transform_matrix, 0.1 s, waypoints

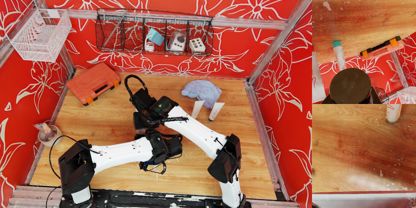R 289 91 172, 22 35 -91, 25 -92 -29, 42. L 249 89 144, 69 39 -61, -26 92 31, 34. Camera -85 25 883, 56 1 -83, 5 -100 3
right matrix: 0.943 0.250 0.220 0.289 0.163 -0.922 0.351 0.091 0.291 -0.295 -0.910 0.172; gripper: 0.042
left matrix: -0.676 -0.255 0.691 0.249 0.057 0.917 0.394 0.089 -0.734 0.306 -0.606 0.144; gripper: 0.034

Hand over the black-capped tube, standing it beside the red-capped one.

right matrix: 0.942 0.253 0.220 0.289 0.165 -0.922 0.351 0.091 0.292 -0.294 -0.910 0.171; gripper: 0.005
left matrix: -0.678 -0.267 0.684 0.250 0.043 0.916 0.400 0.089 -0.734 0.300 -0.610 0.143; gripper: 0.005
